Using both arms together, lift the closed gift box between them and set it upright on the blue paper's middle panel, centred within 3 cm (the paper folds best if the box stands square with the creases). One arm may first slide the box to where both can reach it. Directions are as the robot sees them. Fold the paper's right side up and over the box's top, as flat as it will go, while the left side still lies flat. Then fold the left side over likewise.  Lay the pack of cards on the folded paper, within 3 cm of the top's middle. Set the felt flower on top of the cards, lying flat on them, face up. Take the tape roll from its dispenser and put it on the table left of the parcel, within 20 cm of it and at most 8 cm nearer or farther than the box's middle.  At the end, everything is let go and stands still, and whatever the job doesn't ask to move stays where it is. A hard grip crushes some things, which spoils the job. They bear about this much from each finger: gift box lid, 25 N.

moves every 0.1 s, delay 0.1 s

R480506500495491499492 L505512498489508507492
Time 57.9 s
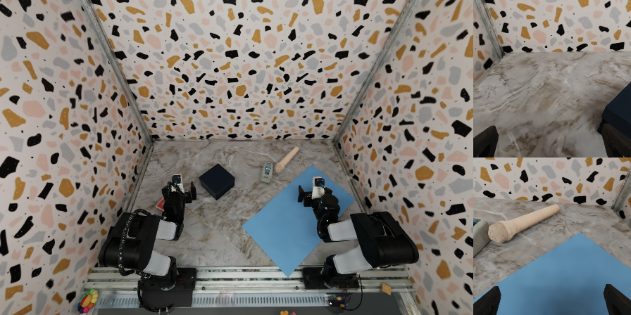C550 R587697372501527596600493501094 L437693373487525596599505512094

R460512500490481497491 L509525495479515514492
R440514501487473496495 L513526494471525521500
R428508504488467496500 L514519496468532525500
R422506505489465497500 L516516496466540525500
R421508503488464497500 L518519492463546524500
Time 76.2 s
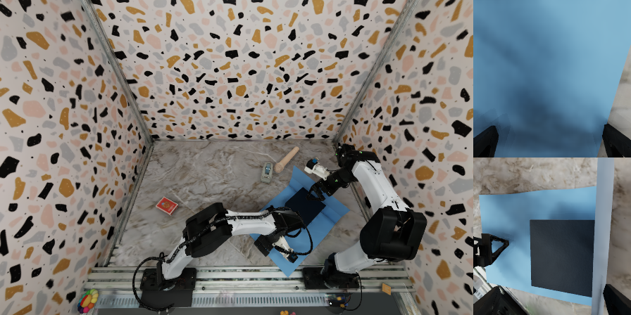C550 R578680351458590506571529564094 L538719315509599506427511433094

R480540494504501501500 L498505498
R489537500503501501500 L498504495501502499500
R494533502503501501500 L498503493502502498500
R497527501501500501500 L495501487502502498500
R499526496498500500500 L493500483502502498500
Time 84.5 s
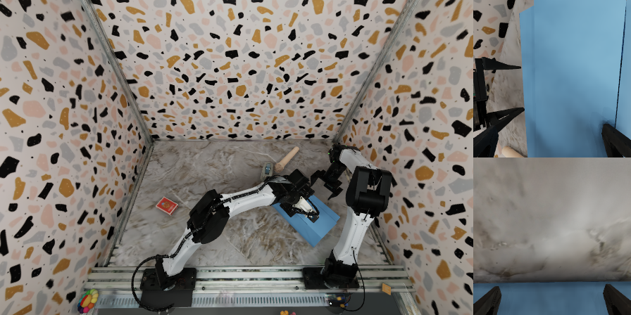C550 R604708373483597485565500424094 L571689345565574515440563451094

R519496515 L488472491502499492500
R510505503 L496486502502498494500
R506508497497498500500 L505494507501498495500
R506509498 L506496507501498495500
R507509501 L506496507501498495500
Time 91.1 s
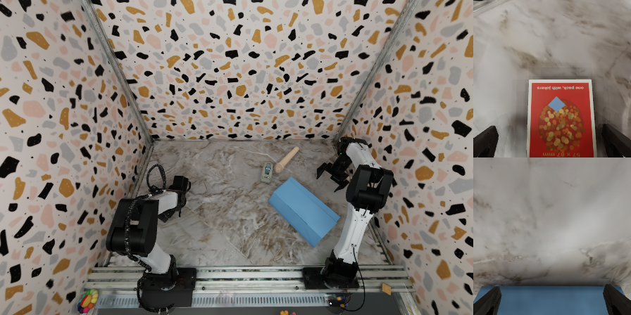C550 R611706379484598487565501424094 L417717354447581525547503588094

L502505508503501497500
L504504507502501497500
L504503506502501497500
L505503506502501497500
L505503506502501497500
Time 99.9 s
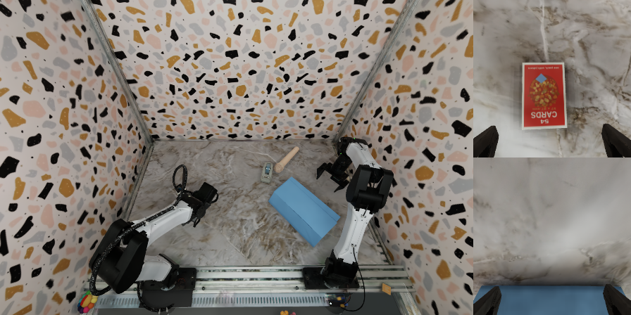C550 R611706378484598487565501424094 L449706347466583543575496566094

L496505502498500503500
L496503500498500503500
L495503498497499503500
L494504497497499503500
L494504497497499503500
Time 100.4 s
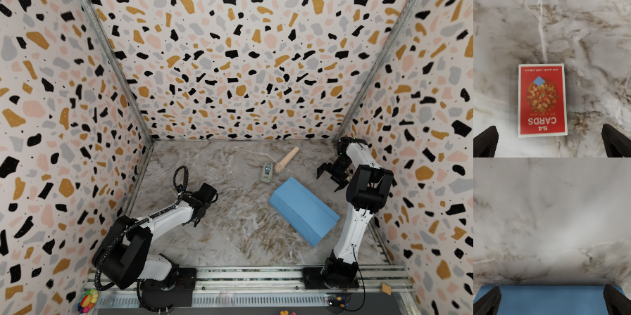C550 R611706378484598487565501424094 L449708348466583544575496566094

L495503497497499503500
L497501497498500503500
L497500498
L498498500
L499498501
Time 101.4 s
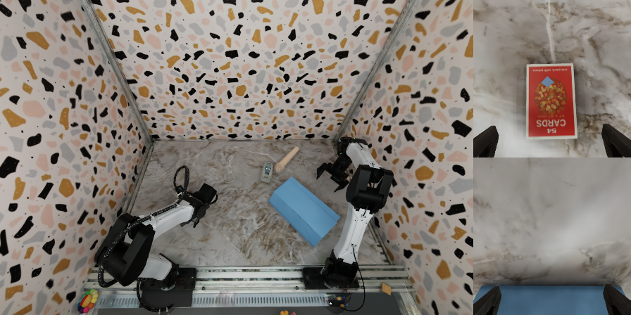C550 R611706378484598487565501424094 L447709347463583541575501566094

L502499502
L502499501
L499509510502500498500
L496520518503501496500
L493526519502501497500
L491530514500501497500
L494524508499501498500
L495518505499501498500
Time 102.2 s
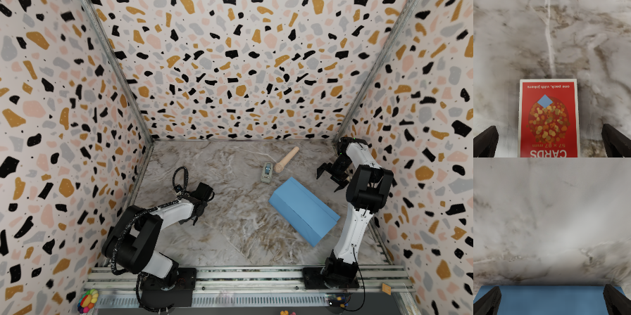C550 R611706378484598487565501424094 L444715352461582541574501568094

L499512502
L500509499
L502508497
L501509496
L501509495
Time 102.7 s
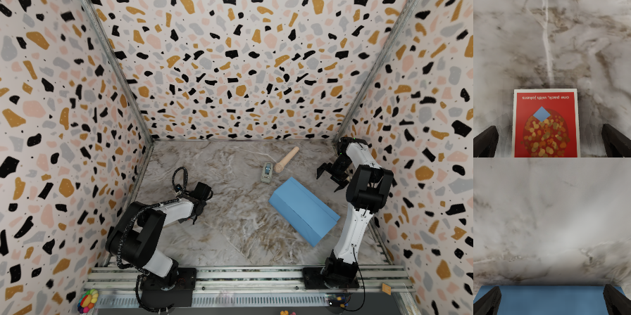C550 R611706378484598487565501424094 L443716354461582542574500567094

L501509495
L501507496
L502504498
L502502500
hold
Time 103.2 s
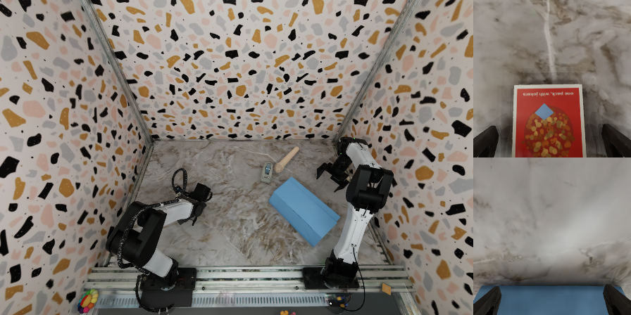C550 R611706378484598487565501424094 L443718353463583541574500567094

hold
hold
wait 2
L499500499500500501492
L499500500500500501492
L499500500500500501484
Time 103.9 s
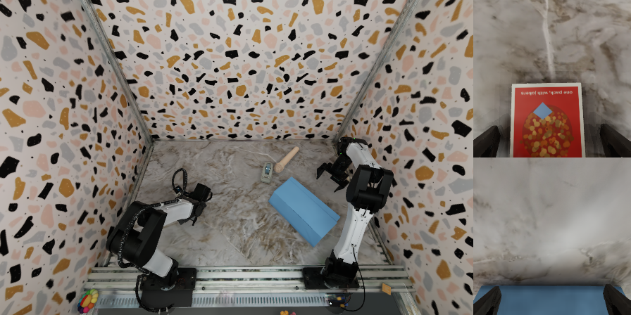C550 R611706378484598487565501424094 L443719353464584541574500567089

L500499500501500501484
L500499500501500500484
L500499500501499500484
L499498501501499500484
L500498501501500500484
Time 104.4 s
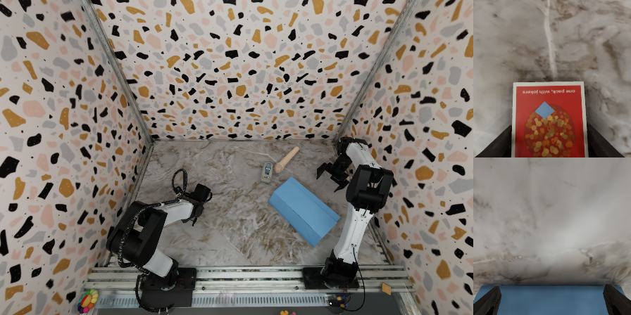C550 R611706378484598487565501424094 L443719352463584541574500567060

L500498501501500500484
L500498501501500500492
L500498501501499500492
L498485496498499501492
L496472490495500502490
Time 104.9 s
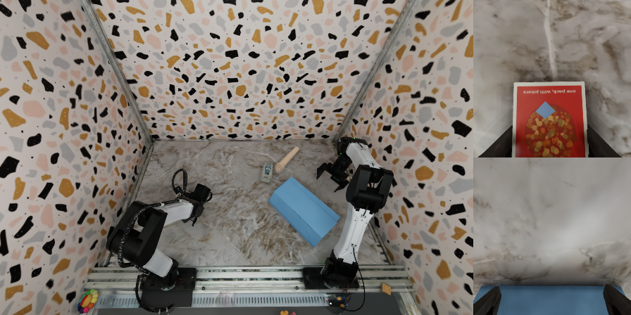C550 R611706378484598487565501424094 L443719352463584541574500567058

L509461491495505501490
L525455497497510498490
L552462498495521497490
L571471495492529497490
L584475493490536498490
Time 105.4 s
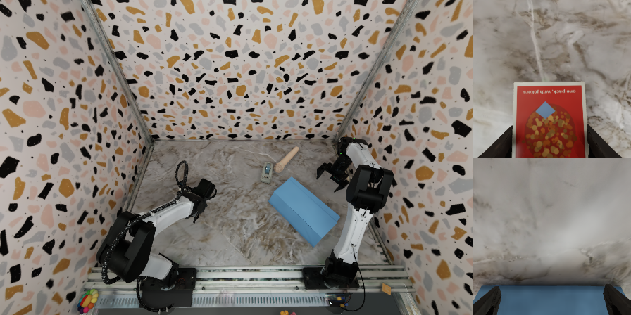C550 R611706378484598487565501424094 L452706351469585543582502557058

L588476493491538499490
L590477494492540499490
L591477494493541499490
L593478494495542499490
L595479494496543499490
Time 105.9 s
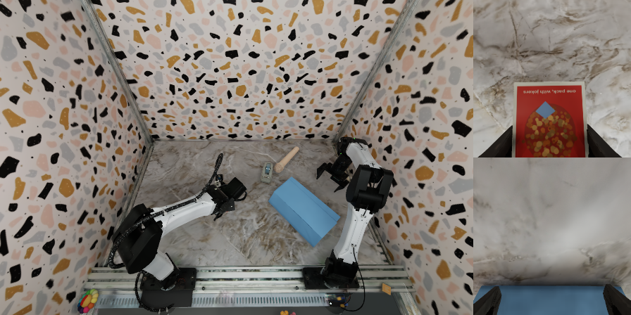C550 R611706378484598487565501424094 L488697350494588547599502510058

L597482494498544498490
L599483494499544497490
L601485494500544496490
L604485494501545495490
L602489492502545495490
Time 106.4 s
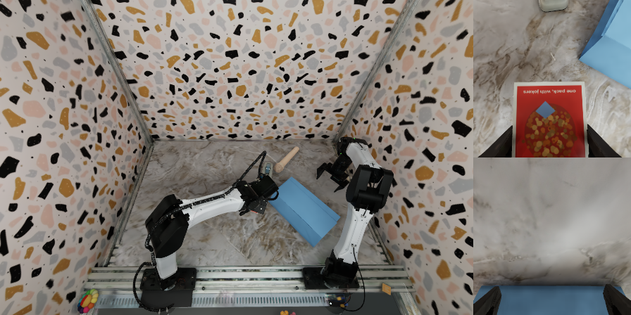C550 R611706378484598487565501424094 L524692348518589542591501459058

L599493489502546496490
L596496488502545496490
L594497487501545496490
L585496489502538495490
L575495492503532493490
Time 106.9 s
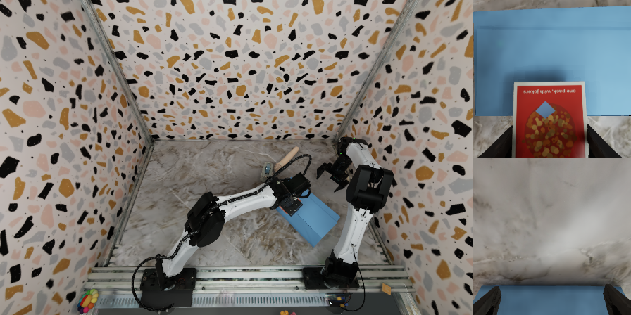C550 R611706378484598487565501424094 L562692347540587529559500419058

L551503494503520492490
L534511497502510492490
L514513500501504495490
L508510504501501496490
L507506503501501496490
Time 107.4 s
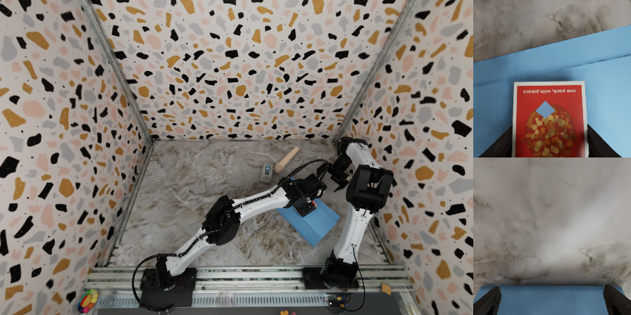C550 R611706378484598487565501424094 L575697347547585524544501410058

L508500503501502496490
L506499500500502497490
L505499499500502497490
L505499499500502497490
L505499499500502498490
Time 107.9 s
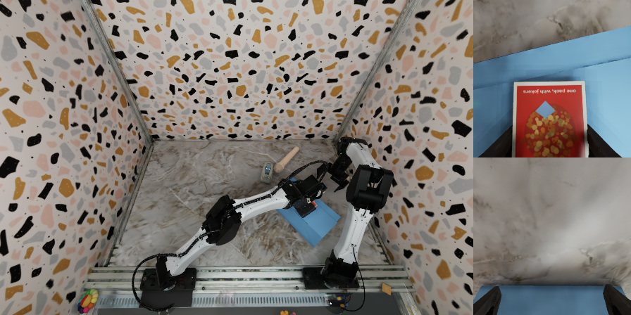C550 R611706378484598487565501424094 L576698348548584525545501410058

L503499498
L502499498
L502499498
L502499499
L501499499
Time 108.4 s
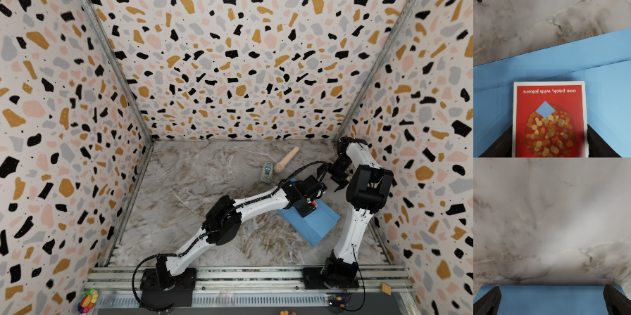C550 R611706378484598487565501424094 L577698348549583525544501410058

L501499499
L501499499
hold
hold
hold
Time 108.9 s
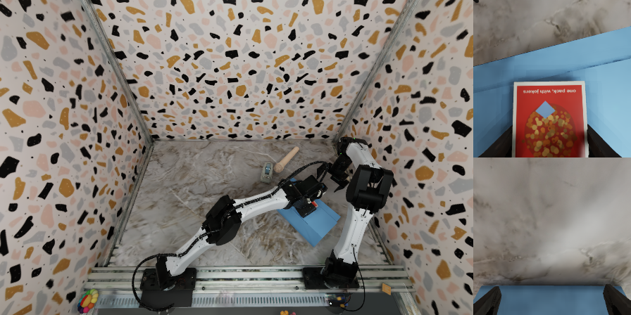C550 R611706378484598487565501424094 L577698348550583524543501410058

hold
L501499501500499499537
L501499501500500499537
L501499501500499499524
hold
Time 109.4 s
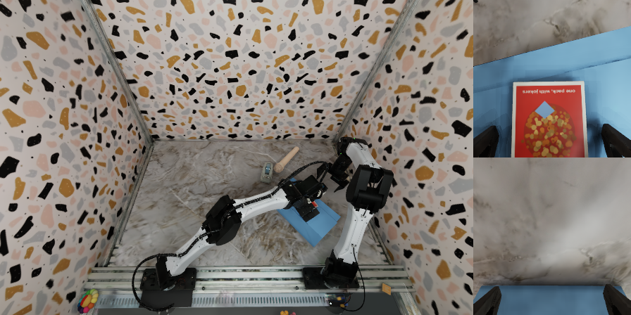C550 R611706378484598487565501424094 L577698347550583524543500410093

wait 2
L495482500
L490466498500498499500
L472462505502490497500
L455456512504483493500
L428459513504476493500
L415463516504473492500
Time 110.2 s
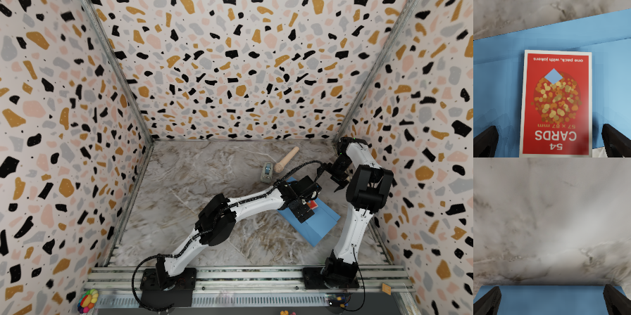C550 R611706378484598487565501424094 L567696346546585525549499413094

L409473514504472493500
L407482510503472494500
L408488507503473495500
L407490506502473496500
L406491505502474497500
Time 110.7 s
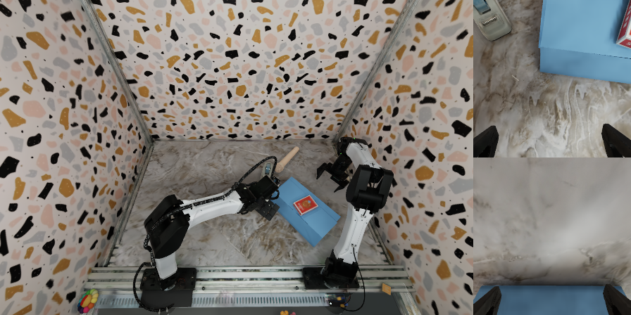C550 R611706378484598487565501424094 L528692347537585538575498434094

L405493504503474498500
L402498499501476500500
L400503495500477502500
L404504492498479501500
L408506489497482500500
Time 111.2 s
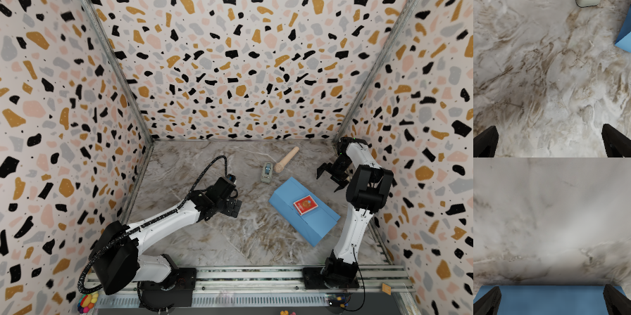C550 R611706378484598487565501424094 L489690348525583550592495462094

L412506489498484500500
L414506490499486500500
L415506492500486501500
L416505494502486501500
L415503497504485501500
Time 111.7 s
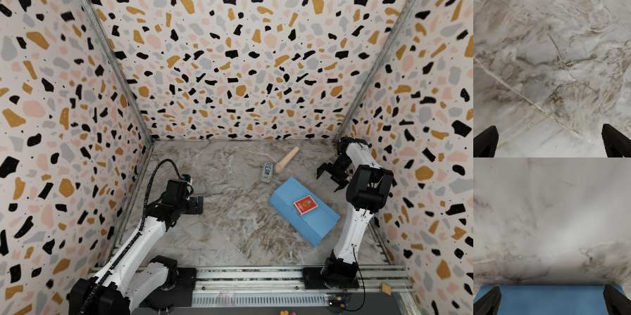C550 R611706378484598487565501424094 L449690348510581558600492494094

L414501500506484502500
L415501492506481503500
L416502485507479503500
L424506467506478504500
L431507454506477505500
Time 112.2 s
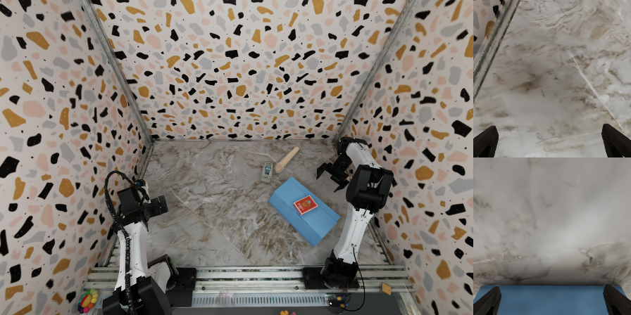C550 R611706378484598487565501424094 L410691343484577562594493533094

L451511439505479505500
L465512431505481505500
L480512426504485507500
L490513425503487507500
L495514423502488508500
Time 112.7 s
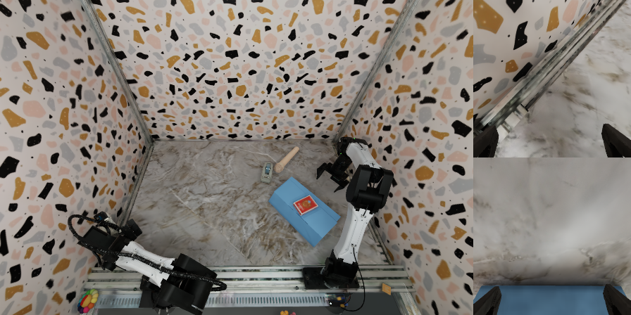C550 R611706378484598487565501424094 L387695313453571552572497569094

L495514423501487509500
L491510416499484511500
L487506410497482513500
L485508420497483512500
L483509431497484511500
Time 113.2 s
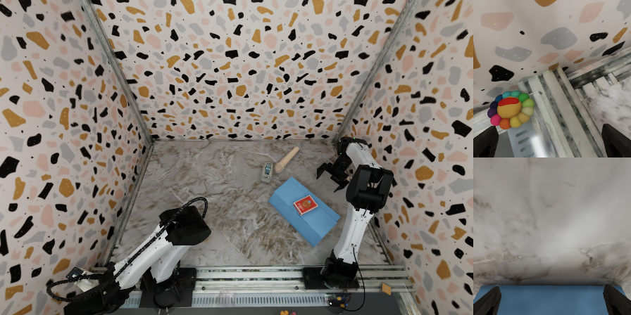C550 R611706378484598487565501424094 L382701272430567527537501593094

L482515468498493507500
L483523495501500503500
L488518508502502501500
L493511506
L496500500
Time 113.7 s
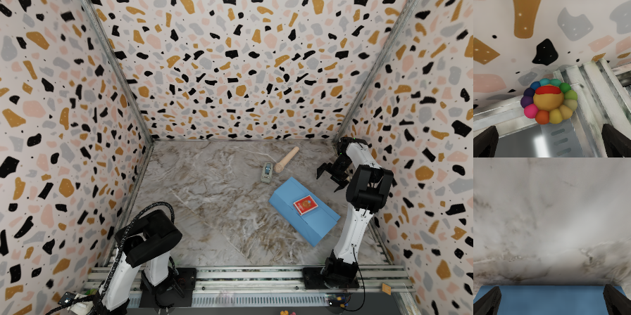C550 R611706378484598487565501424094 L377710262427565521528501596094

hold
L501502503
L501502504
L502503504
L502502503
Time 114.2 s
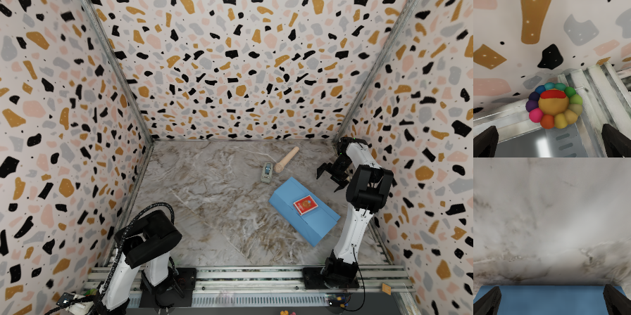C550 R611706378484598487565501424094 L376710261426564520527502596094

L501502502
L501500501
hold
L490507499499499501500
L480514497497496503500
L476518499498497502500
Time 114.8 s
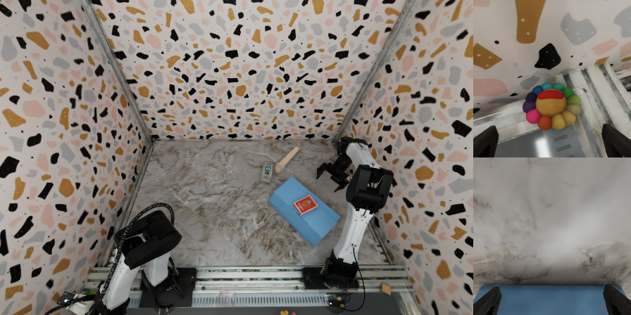C550 R611706378484598487565501424094 L375711263426564521528501596094

L476516498498496502500
L478507496498498503500
L482505499499500503500
L489502498
L492499497
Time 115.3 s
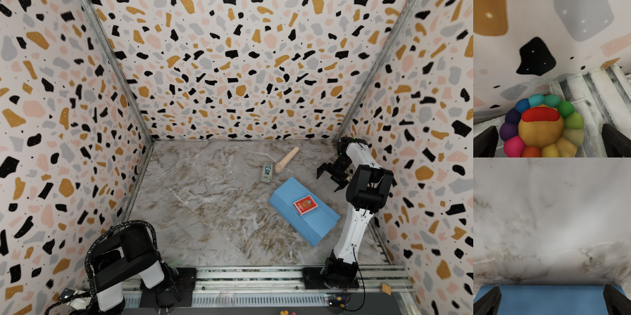C550 R611706378484598487565501424094 L370719266428565522529499596094

L494497495498499503500
L495498496
L496498497
L497499498
L498500498
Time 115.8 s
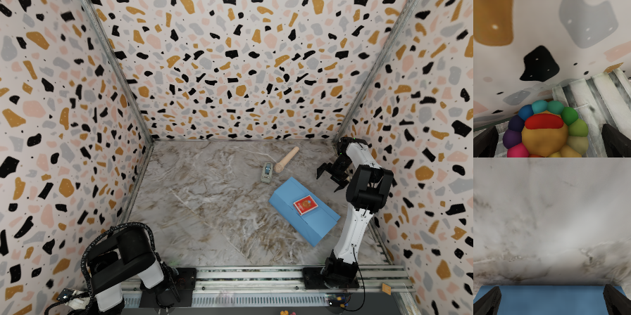C550 R611706378484598487565501424094 L368718265426564522528500596094

hold
hold
hold
hold
L500500500500500500492
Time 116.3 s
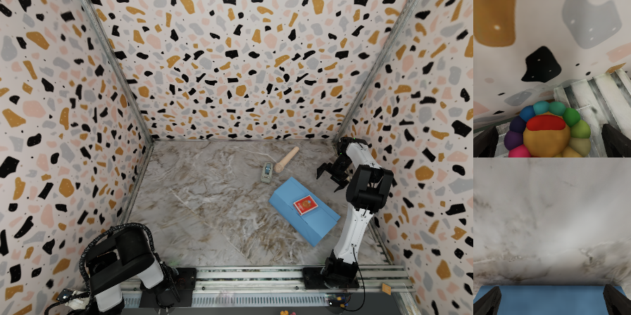C550 R611706378484598487565501424094 L368718265426564521528501596094

L500500500500500500492
L500500500500500500484
L500500500500500500484
L500500500500500500484
L500500500500500500484
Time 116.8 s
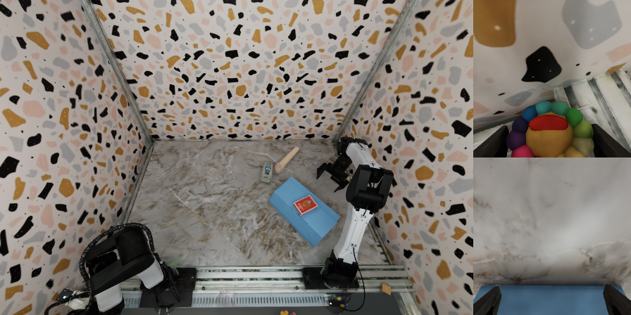C550 R611706378484598487565501424094 L368718265426564521528501596071

L500500500500500500484
L500500500500500500484
L500500500500500500492
L500500500500500500492
L505490504503500496492
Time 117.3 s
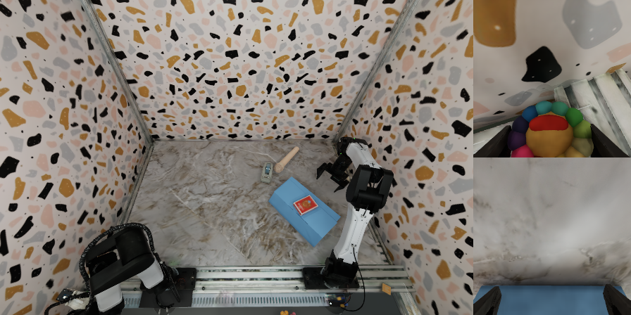C550 R611706378484598487565501424094 L368718265426564521528501596067

L511480508505500492490
L513469518504502492490
L513465527502504493490
L522478553502509491490
L529490570502512489490
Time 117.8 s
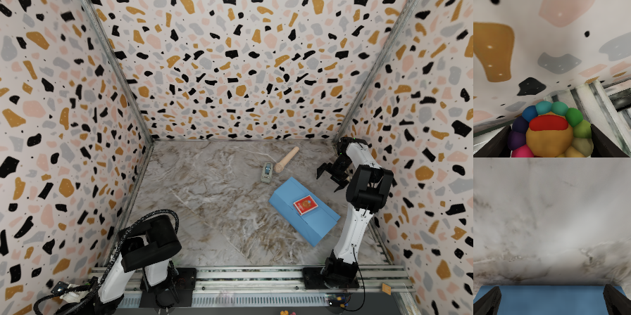C550 R611706378484598487565501424094 L369708270428565524532501595067

L529490580501515491490
L527491579500514492490
L526488579500515494490
L524483578499515496490
L529480575498518497490
